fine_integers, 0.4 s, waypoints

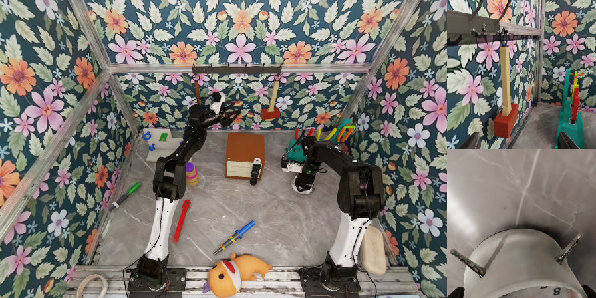R 381 -292 45, 0 0 -100, 88 -47 0, 87. L 610 19 289, 40 -90 16, -91 -41 -1, 60. Camera -119 66 889, 64 1 -77, 0 -100 -1
38134,-29192,4511,26936,16112,-1,8654,60969,1883,28887,13656,-8990,16075,6014

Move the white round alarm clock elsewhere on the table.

38313,-29193,3847,27133,15759,24,4530,60964,1887,28905,13670,-8985,16063,6022
